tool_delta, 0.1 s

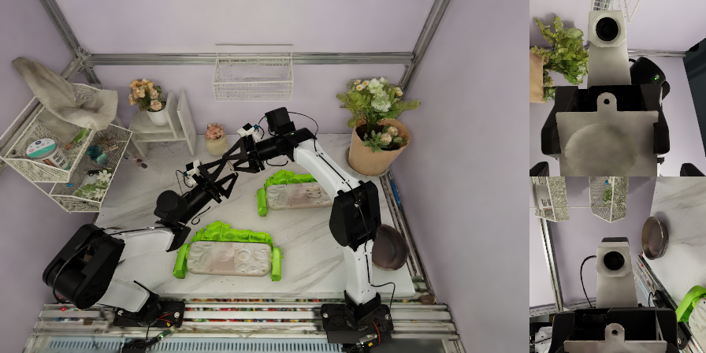R -105 611 504, -94 27 -18, 26 96 8, 53. L -110 611 475, 71 -28 64, -27 -96 -11, 77. Camera 894, -1 81 59, 100 1 0

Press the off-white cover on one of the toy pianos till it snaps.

R499500487499501499485 L500493478503500500501
